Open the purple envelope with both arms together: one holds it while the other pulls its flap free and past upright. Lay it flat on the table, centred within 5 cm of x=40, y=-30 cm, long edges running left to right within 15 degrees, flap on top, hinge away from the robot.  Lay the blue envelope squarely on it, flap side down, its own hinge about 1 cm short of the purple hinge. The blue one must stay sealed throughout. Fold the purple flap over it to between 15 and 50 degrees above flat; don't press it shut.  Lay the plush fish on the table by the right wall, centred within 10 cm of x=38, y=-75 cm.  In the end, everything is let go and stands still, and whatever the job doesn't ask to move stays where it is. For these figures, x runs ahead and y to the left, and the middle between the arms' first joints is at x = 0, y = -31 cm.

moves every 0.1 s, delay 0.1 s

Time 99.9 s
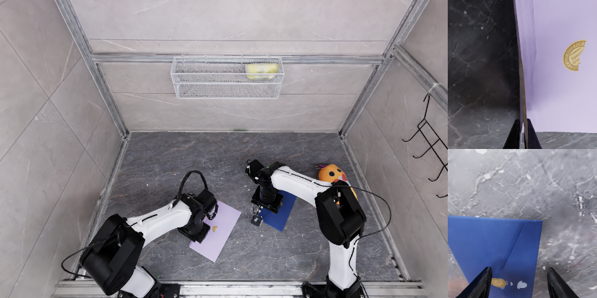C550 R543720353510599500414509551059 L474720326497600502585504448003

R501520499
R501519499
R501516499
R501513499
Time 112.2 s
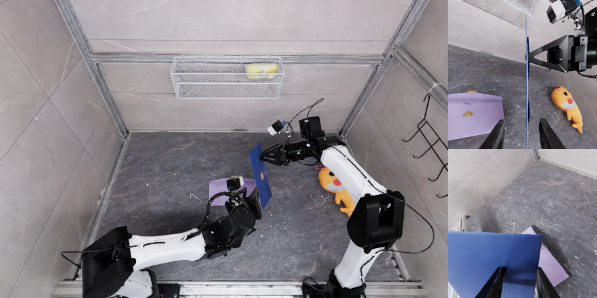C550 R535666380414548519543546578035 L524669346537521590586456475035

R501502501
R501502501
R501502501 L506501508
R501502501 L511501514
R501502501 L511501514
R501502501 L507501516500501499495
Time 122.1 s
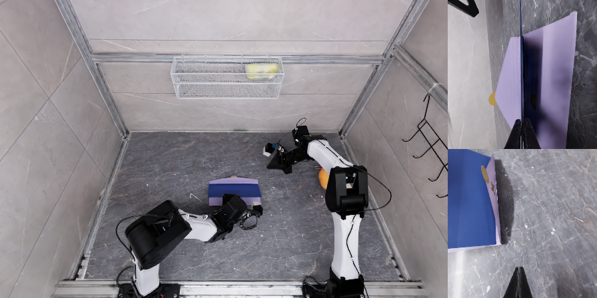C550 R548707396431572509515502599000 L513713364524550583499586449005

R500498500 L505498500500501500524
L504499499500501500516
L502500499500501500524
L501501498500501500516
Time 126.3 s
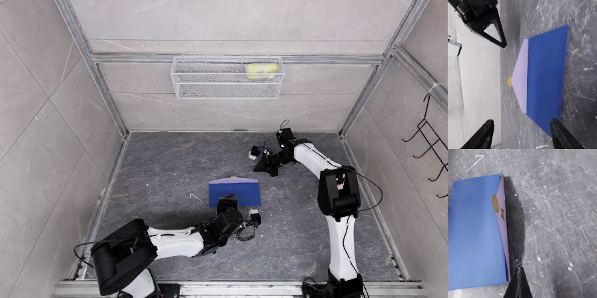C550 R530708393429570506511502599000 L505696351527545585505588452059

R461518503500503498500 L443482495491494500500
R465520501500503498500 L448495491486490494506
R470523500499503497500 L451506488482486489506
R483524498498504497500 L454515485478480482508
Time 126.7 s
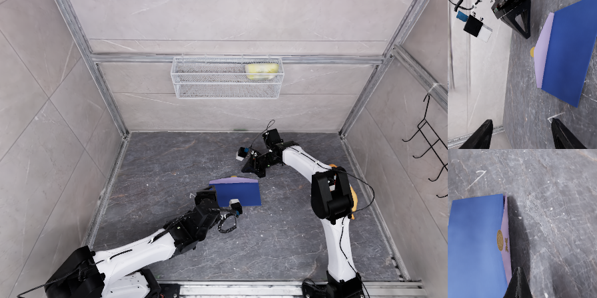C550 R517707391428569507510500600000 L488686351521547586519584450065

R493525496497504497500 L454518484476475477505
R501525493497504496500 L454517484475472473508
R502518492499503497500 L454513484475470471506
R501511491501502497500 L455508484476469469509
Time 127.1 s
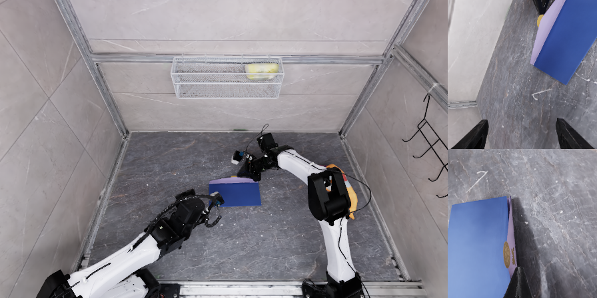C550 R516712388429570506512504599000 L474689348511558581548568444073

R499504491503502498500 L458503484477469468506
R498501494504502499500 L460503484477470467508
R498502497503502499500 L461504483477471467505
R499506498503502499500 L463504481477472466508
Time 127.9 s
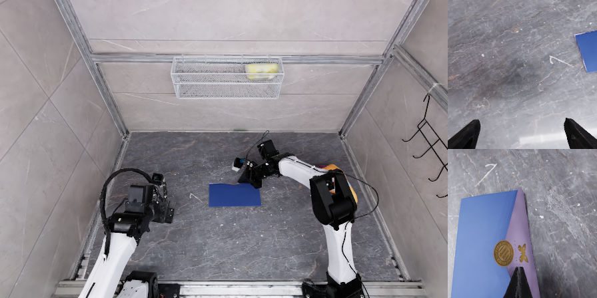C550 R516714382429571506512504599000 L444690342505581559599506484089

R499503504502501498500 L510500495495503494500
R499503504502501498500 L507498498497502497500
R499503504502501498500 L505497499498502498500
R499503503 L504497500
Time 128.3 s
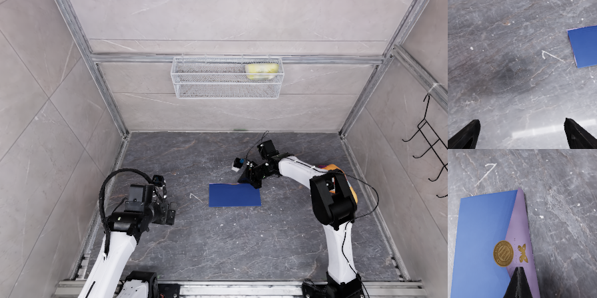C550 R516714382430571506513504599000 L446690341508582556599501483089

R499502503 L502498500
R499502502
R500502502
hold
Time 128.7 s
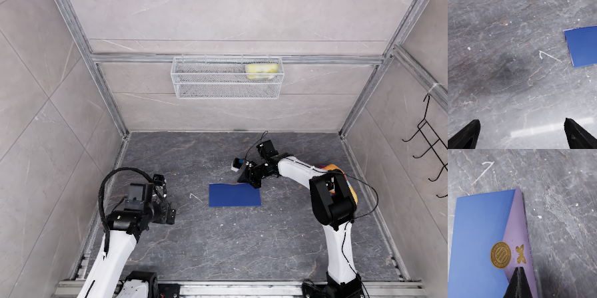C550 R516714383431572508513502599000 L446690341510583555598500482089

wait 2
R500503497
R500505495
R500507493
R501509490
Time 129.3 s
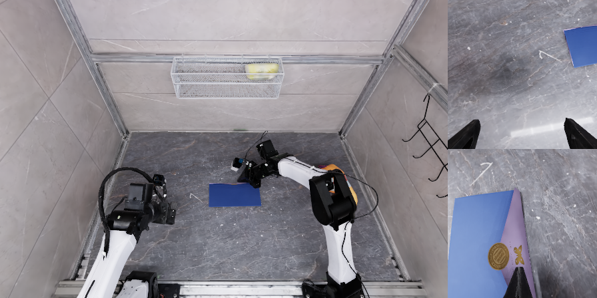C550 R516715383430571509513501599000 L446690341510583555598500482089

R501508490
R501506492
R501502494
R501499496
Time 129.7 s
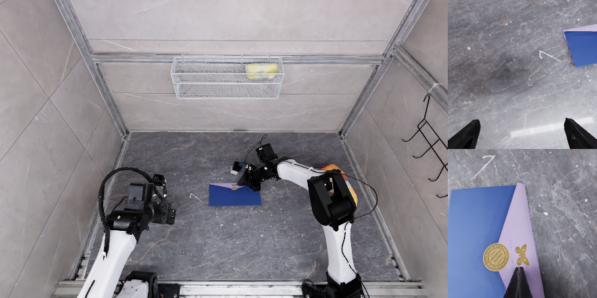C550 R516718381431572507513503599000 L446690341510583555598500482089

R501497497
R501497497
R501497497
R502497496
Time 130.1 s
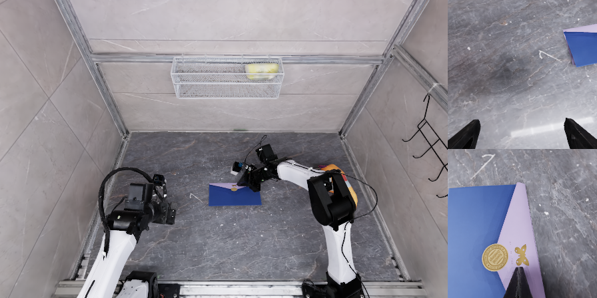C550 R516718381431572508513502599000 L446690341510583555598500482089

R501497497
R501498498
hold
hold
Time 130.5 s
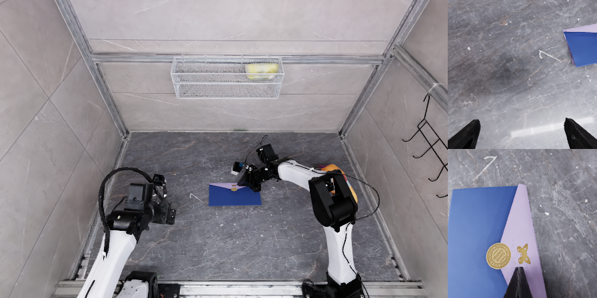C550 R516717380431572508513502599000 L446690341510583555598500482089

hold
R508489499
R515477500
R522467499500502500500
R525463498500503500500
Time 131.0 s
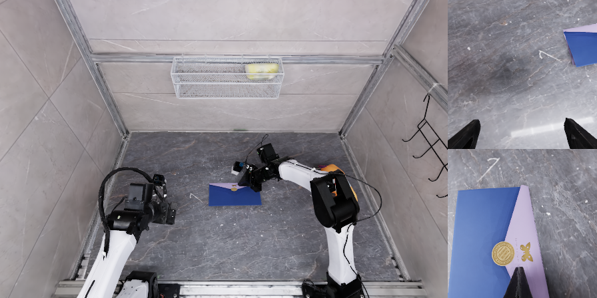C550 R518713379431572508513502599000 L446690341510583555598500482089

R538466490499512499514
R548474478496521498514
R557484466494531496525
R558484469495537496516
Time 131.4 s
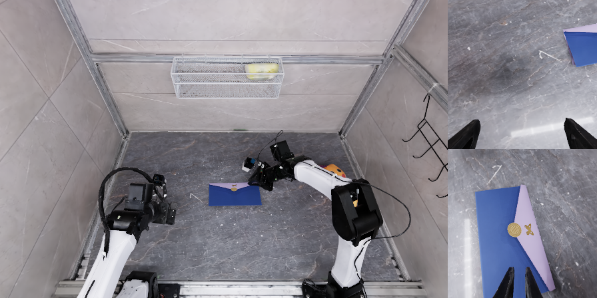C550 R531702371434573517529503596021 L446690341510583555598500482089

R559484474497541496523
R560485478497544496516
R562487478497546496524
R563488476496546495516
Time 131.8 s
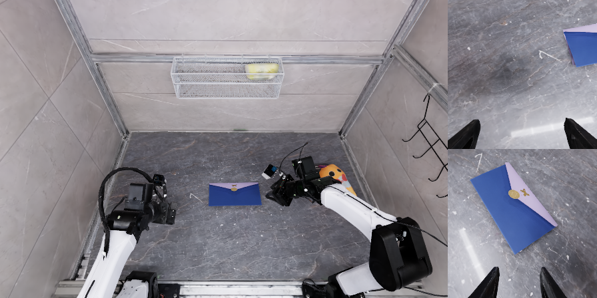C550 R548696358448576539563503578051 L446690341510583555598500482089

R565490473494546495523
R567492469492547495516
R569496464491547495524
R570498460490547494516
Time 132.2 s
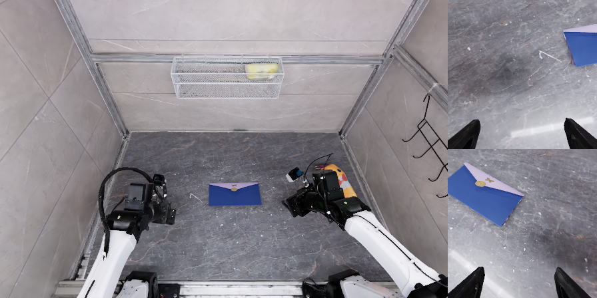C550 R563689350467577555587502549078 L446690341510583555598500482089

R552504472490534495508
R533509484491522496500
R517512494492512497500
R510510498494507497500
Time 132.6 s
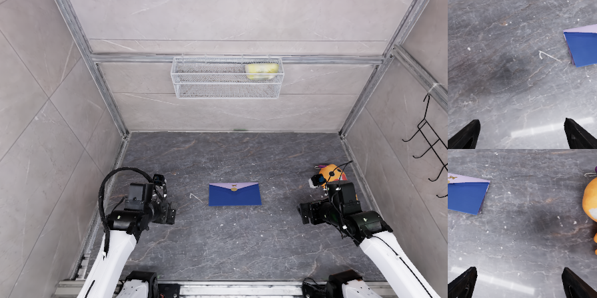C550 R576687341487580558598502520089 L446690341510583555598500482089

R507507501496505498500
R506506502497503498500
R504504502498502498500
R503501502
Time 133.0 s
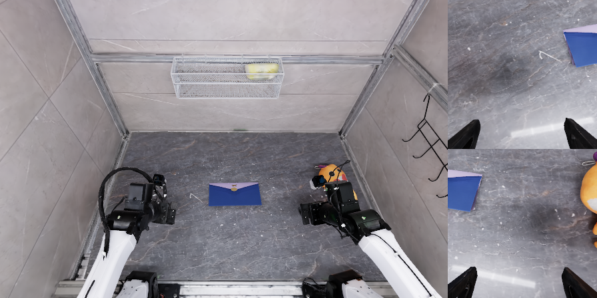C550 R578689341490582556599501517089 L446690341510583555598500482089

R502499502
R501498501
R500498501
R500498501
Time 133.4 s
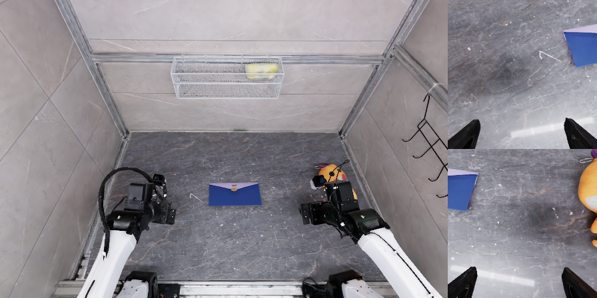C550 R578690341491583556599500516089 L446690341510583555598500482089

R499498501
R499498501
R499498501
R499498501
R499498501
R500498501
R499498501
R499498501
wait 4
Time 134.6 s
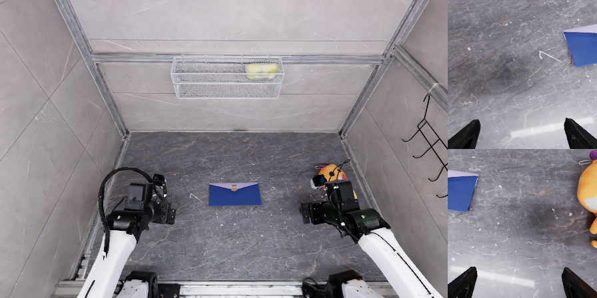C550 R578689341491582556599500516089 L446690341510583555598500482089

hold
hold
hold
hold
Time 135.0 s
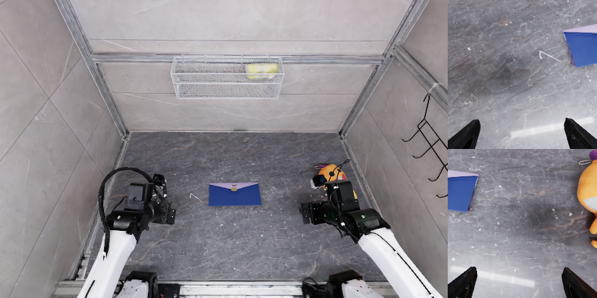C550 R578689341491582556599500516089 L446690341510583555598500482089

done
